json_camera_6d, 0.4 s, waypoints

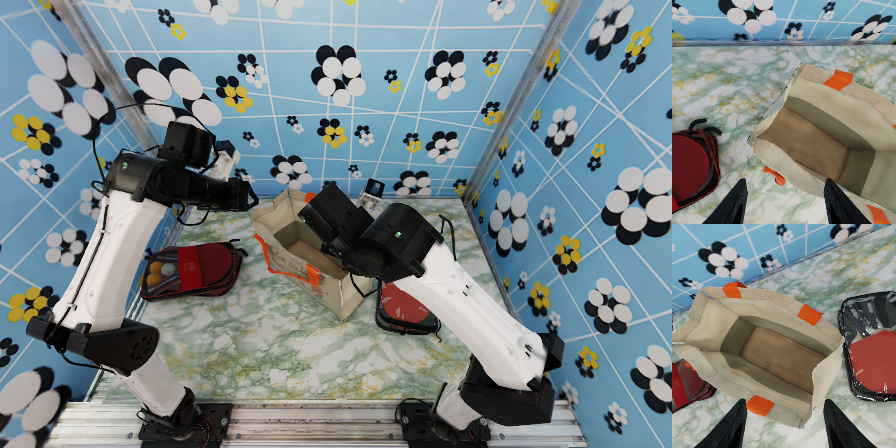R 28 29 548, -4 -7 100, 93 35 6, 56. L -215 -53 632, 31 9 95, 95 -1 -31, 54. Camera 798, 0 -64 -77
{"right": {"position": [0.028, 0.029, 0.548], "rotation": [0.355, -0.934, -0.048, 0.934, 0.352, 0.059], "gripper": 0.056}, "left": {"position": [-0.215, -0.053, 0.632], "rotation": [0.018, -0.996, 0.084, 0.952, -0.008, -0.306], "gripper": 0.054}}

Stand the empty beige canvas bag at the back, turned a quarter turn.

{"right": {"position": [0.047, 0.060, 0.595], "rotation": [0.408, -0.906, -0.115, 0.887, 0.423, -0.184], "gripper": 0.057}, "left": {"position": [-0.213, -0.090, 0.682], "rotation": [0.454, -0.863, -0.220, 0.745, 0.503, -0.439], "gripper": 0.054}}
